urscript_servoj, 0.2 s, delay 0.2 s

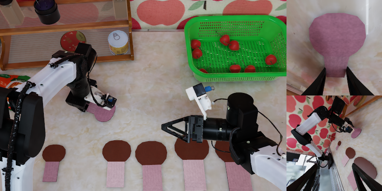R joints 16 80 32 23 -61 41, 268 -69 182, 16 96 -21, 41 -26 -87, 84. L joints -14 131 100 -59 -1 94, 423 197 13, 1 1 -100, -95 32 -1, 47. Camera 0 1 848, 48 0 -88, -1 -100 0
servoj([0.2843, 1.3977, 0.5613, 0.4041, -1.0723, 0.7124]) # right
rq_move(28) # right
servoj([-0.2526, 2.2780, 1.7490, -1.0297, -0.0102, 1.6392]) # left
rq_move(128) # left

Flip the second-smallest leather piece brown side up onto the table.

servoj([0.2893, 1.5452, 0.5981, 0.9453, -1.2711, 0.7827]) # right
servoj([-0.2494, 2.2484, 1.7872, -1.1046, -0.0083, 1.6400]) # left
rq_move(154) # left
